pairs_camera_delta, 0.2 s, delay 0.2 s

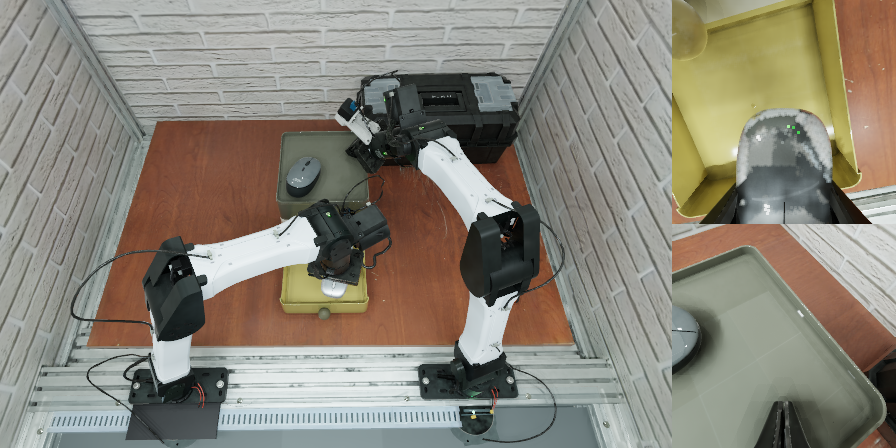R 37 -165 895, -61 -3 79, 54 -74 39, 0. L 3 103 853, 4 36 93, 97 20 -12, 55. Camera 908, -2 -51 -86

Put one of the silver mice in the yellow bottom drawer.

R: position x=-7 y=+14 z=+5 rotation rx=-3.0 ry=-1.2 rz=-1.1 | L: position x=+8 y=-10 z=+15 rotation rx=+4.3 ry=-0.6 rz=-4.3 grip=-4
